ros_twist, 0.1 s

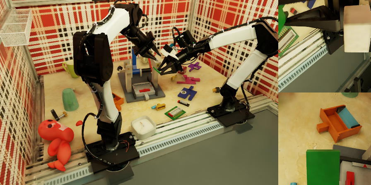R 202 -24 187, 6 88 -47, 99 0 13, 23. L 151 35 300, -15 -68 -72, -25 -68 69, 23. Camera -517 394 640, 75 -32 -58, -39 -92 0

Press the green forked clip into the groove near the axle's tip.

right_twist: {linear: {x: -0.001, y: 0.000, z: -0.005}, angular: {x: 0.00, y: 0.00, z: 0.00}}
right_gripper: {position: 0.000}
left_twist: {linear: {x: 0.042, y: 0.017, z: -0.031}, angular: {x: 0.09, y: 0.06, z: 0.12}}
left_gripper: {position: 0.022}
